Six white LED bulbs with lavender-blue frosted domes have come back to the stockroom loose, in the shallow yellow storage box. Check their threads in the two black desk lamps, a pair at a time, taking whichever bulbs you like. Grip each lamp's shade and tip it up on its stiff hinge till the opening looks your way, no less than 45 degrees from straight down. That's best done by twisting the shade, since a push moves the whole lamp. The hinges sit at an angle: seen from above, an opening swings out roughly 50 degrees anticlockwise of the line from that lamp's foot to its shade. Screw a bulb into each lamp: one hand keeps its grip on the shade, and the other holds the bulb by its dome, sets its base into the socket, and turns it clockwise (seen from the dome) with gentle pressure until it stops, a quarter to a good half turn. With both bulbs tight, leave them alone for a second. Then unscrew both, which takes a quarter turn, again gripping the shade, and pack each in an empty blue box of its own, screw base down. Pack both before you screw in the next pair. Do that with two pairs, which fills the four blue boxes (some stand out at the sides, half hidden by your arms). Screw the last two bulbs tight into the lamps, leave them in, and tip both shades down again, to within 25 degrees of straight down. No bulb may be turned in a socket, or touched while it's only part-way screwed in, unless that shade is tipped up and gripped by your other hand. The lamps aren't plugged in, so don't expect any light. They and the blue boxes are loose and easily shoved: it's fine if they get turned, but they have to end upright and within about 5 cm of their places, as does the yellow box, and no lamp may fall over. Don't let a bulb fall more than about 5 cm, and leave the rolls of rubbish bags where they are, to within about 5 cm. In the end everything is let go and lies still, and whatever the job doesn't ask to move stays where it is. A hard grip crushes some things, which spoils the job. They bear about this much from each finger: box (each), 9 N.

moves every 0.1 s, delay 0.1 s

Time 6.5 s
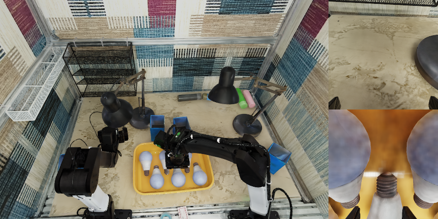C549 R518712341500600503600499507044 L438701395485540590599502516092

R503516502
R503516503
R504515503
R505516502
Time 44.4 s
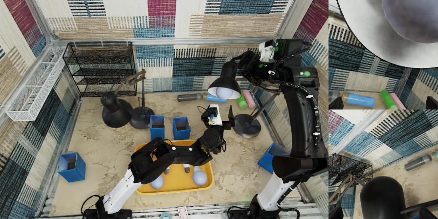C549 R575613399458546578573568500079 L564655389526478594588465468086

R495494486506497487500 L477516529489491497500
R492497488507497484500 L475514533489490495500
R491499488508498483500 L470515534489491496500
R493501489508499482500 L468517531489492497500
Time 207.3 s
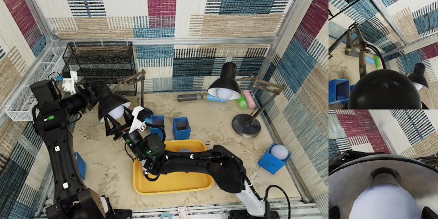C549 R457629363443452567550544574086 L447618379564516575547415478058

R498499503
R499499502
hold
hold
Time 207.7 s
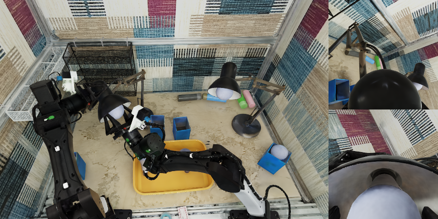C549 R456629364443451566549544575086 L447618379564516575547415478058

R500500500500500501491
R500500500500500501491
R500500500500500501482
R501499500500500500482
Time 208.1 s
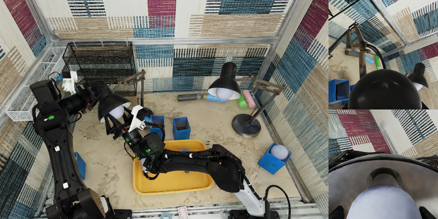C549 R456629364443451566549544575074 L447618379564516575547415478058

R501498500500500501485
R501498500500500501490
R501498499505505495491
R501498500510509489491
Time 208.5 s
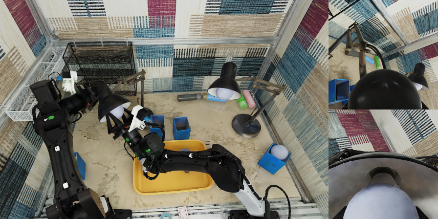C549 R456630364443451566550544575064 L447618379564516575547415478058

R502498500519517479490
R502498500525523471490
R501498499531528464490
R501498499534531460490
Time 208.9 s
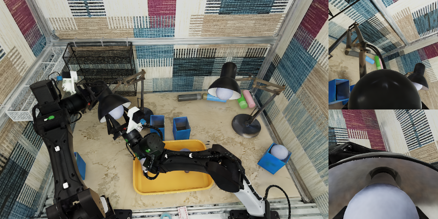C549 R456629364443451566568516571064 L447618379564516575547415478058

R502497500536533459490
R502497500536533458490
R502497500534531461490
R502497499532529464490
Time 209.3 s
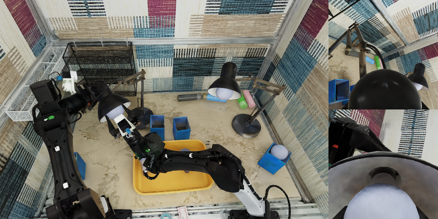C549 R457628364443451566582466546064 L446618379564516575547415478058

R502497499527525469490
R503498498524521473490
R504498497521519476490
R504499496520518478490
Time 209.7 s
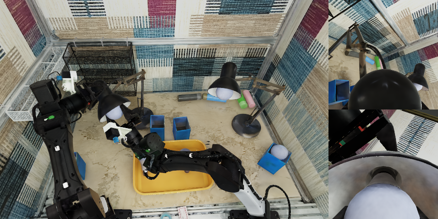C549 R457628363444451566575437517064 L446618379564516575547415478058

R505500495519517478490 L502500499
R506501493519517479490 L502500499
R508503491517515481490 L502500499
R510504489515514482490 L502500499
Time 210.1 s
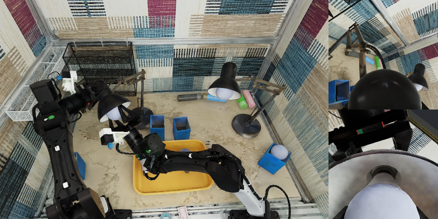C549 R457628363444450566564423497064 L446618379564516575547415478058

R511504487510510487490 L502500499
R511504487506507491490 L502500499
R510503488502504495490 L502500499
R509500489501503498490 L502500499
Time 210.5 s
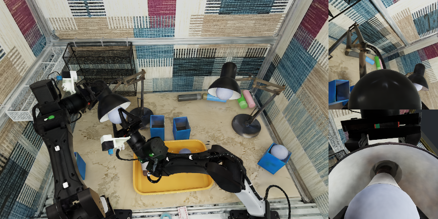C549 R459632360443451565553417483064 L446618379564516575547415478058

R512494489 L502500499
R513492488 L502500499
R515491487 L502500499
R514487489501502503490 L502500499
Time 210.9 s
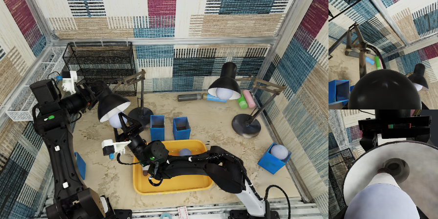C549 R459636358441452565550415483064 L446618379564516575547415478058

R514483491501502504490 L502500499
R514481493501502504490 L502500499
R514480493501502504490 L502500499
R514480494501502505490 L502500499
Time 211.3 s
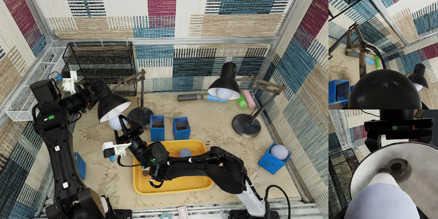C549 R459637357440453565549415483064 L446618379564516575547415478058

R513479494501502505490 L502500499
R512481494501501505490 L502500499
R509486496501501504490 L502500499
R504496499 L502500499
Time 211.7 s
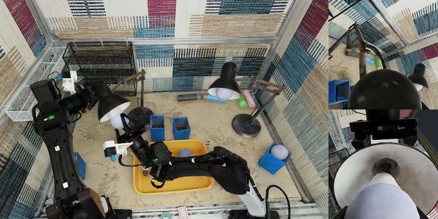C549 R462631356443449565553417482064 L446618379564516575547415478058

R500503501
R497507501
R497507501 L502500499
R497506501
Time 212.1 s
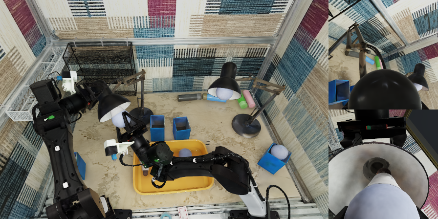C549 R463630356444449565554418481064 L446618379564516575547415478058

R497506501 L502500499
R497506501
R497506501
R497506501
R497505501
R497506501
R497505501
R497505501
R498505501
R498504501
R499502500
hold
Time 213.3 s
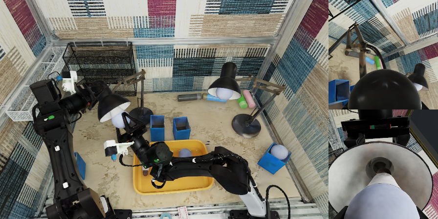C549 R463631356444449566553417481064 L446618379564516575547415478058

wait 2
R508503494499499496490 L501500500498500497490
R516507487499497492490 L501500500496499496490
R527509480497495487490 L501500500496499496524
R536494473496494487490 L501500500496499496524
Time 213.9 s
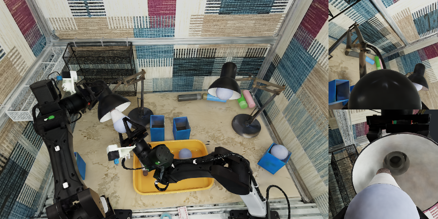C549 R464643355437461567540410486064 L446618380563517576548415479063

R530477476498494494490 L501499499497500495517
R522480483493494496490 L502497496497502494500
R514497491487494494490 L503497495498503494500
R513517496481495489490 L496494486499503495500
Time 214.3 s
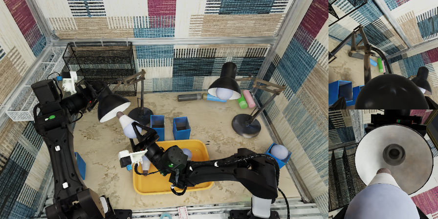C549 R472639350432469567534406491064 L446619380561518577548414482080

R515521498478496489490 L487492477499503497500
R517517506477499491490 L480489474501502500500
R519515514476502493490 L481484475505502504500
R523515523475505494490 L487480487510502511500
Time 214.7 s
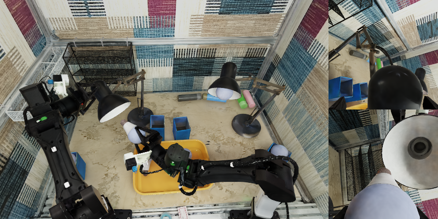C549 R475648350427496568519403514064 L438616375559518579547413484080

R525512530474508495490 L490479498513501516500
R528504531474510498490 L494476507516500520500
R530497528475511500490 L494474512518499522500
R533496524475512502490 L500472517519499524500
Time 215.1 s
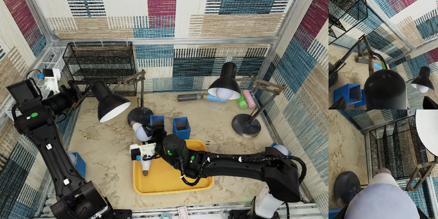C549 R482658361436521574511407536064 L435611376556517581560424475080

R535498522475513502490 L506470521521500526500
R537499520475514502490 L516468523522502525500
R538499518476515502490 L521468524523503525500
R528494509483511503490 L514475517518501518500
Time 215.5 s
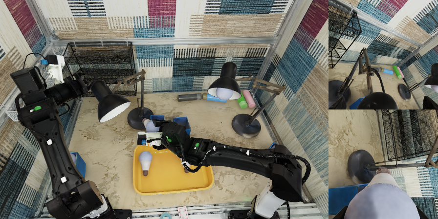C549 R493663369449542575514418555064 L441604382556515581572444460080

R527493506485511504490 L515475517518500517500
R529494506484512504490 L519474517519500516500
R526489506487511505490 L520474516517501515500
R527486508488512505490 L524472514519501514506
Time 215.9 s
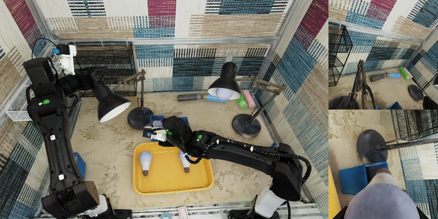C549 R500667372458555573519427566064 L450599387559512580577460450080

R528489508488513505490 L526472513520499513506
R527491506487513504490 L528473513520499513500
R527492506488513504490 L533477513517499510500
R527494505488513504490 L533482514515497508500
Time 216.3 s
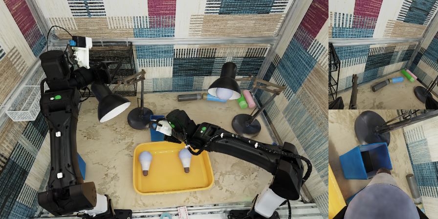C549 R508668374467562571527434570064 L459595390560508579578474443086

R527498504487513503490 L535487514513497506500
R520498503490510503490 L523489511511496505500
R519498503490511502490 L522494512509495504500
R520500502490511502490 L525499513507495503500
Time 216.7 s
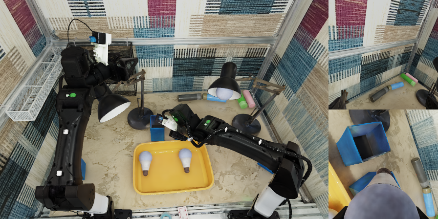C549 R516669376476571567536442573064 L473592392562503579578485439086

R523500503489513502490 L535503514506496503500
R520498503492511502490 L526502512505497502500
R518498502492510502490 L524502512506495501500
R515498502493509502490 L526501510506494501500
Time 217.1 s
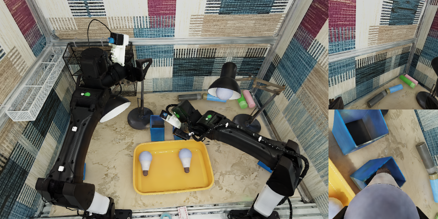C549 R523671377484577562543449574064 L485594394562502578578488438086

R515498503493509502490 L533501508506495501500
R513497503494508503490 L526499507506495501500
R510496502495507503490 L518500508506494500500
R507495501496505503490 L514500508505494500500
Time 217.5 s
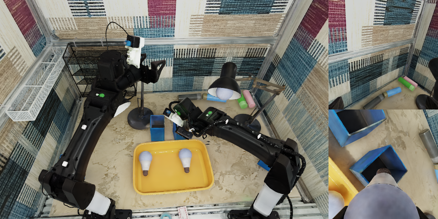C549 R527673378489581558548453574064 L496596395562501578578490438086

R505494502497504503490 L515499507505494499500
R504494503498504503490 L515498505504496499500
R504494503498504503490 L511498505504496500500
R502493502499503503490 L505497505504496500500
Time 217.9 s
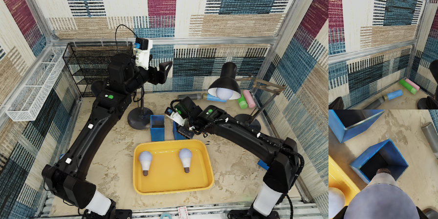C549 R528674378491582556550455574064 L502598395560499580579491440086

R502492502499502503490 L505497504504496500500
R501492502500502503490 L505497503503497500500
R501491502500502503490 L507498503503497500500
R500491502500501503490 L507499503503498500500
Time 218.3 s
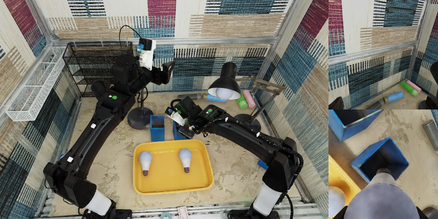C549 R528674378491583555550456574064 L504598395559499581580492441086

R500491503500501503490 L507499503503498500500
R500493502 L504499503503498500500
R501496501 L502498504502498500500
L500498504502498500500
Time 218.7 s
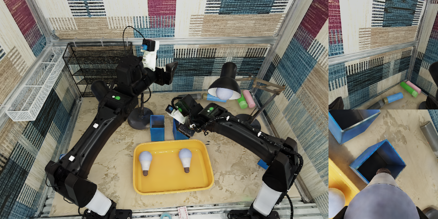C549 R528672379490583556552457574064 L506598395559498581581492441086

L500498503
L500497502
L500496502
L500497502
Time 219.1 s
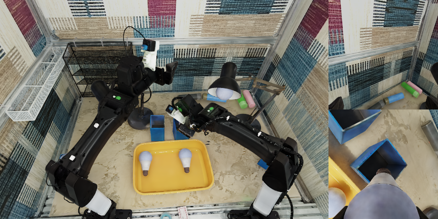C549 R528672378490583555552457574064 L506598396558498581581492442086

L501498501
hold
hold
hold
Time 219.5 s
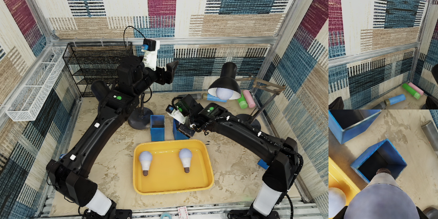C549 R528672378490583555552457574064 L506598396557497582582493442086

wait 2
R498505507497502499490
R497511514494504498490
R495518521488503497490
R497528522483502496490
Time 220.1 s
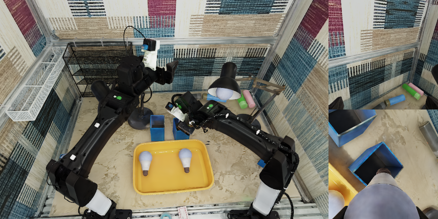C549 R527671383491584554555459573064 L506598396557497582582493443086

R499533517478500495490
R500533511476499495490
R500526501481498496490
R501526495482497495490
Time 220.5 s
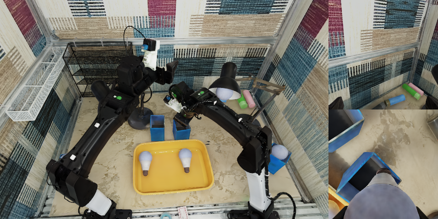C549 R526678393494591540557470576064 L506598396557497582582493443086

R503526492483496495490
R500523496485496496490
R501525495486496496490
R503525494488497495490
